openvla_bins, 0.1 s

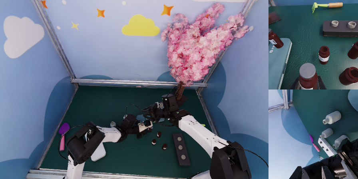R 60 143 754, -79 10 61, 33 90 27, 31. L 100 269 830, 87 14 47, 19 78 -59, 25. Camera 860, 0 -68 -73

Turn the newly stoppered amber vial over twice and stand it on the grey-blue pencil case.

129 131 118 136 118 132 88 128 127 127 125 137 137 1
